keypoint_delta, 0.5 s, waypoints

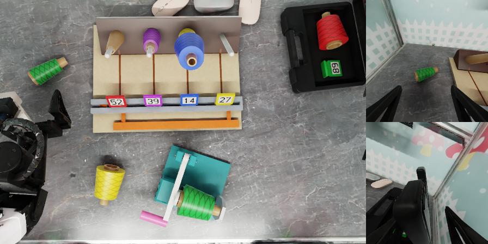R 469 540 180, -9 2 100, 92 -38 9, 70. L -315 619 113, -14 32 94, 99 -2 15, 92. Camera 719, 3 99 10, 100 -3 0

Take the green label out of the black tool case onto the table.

R547518505514455506518533494
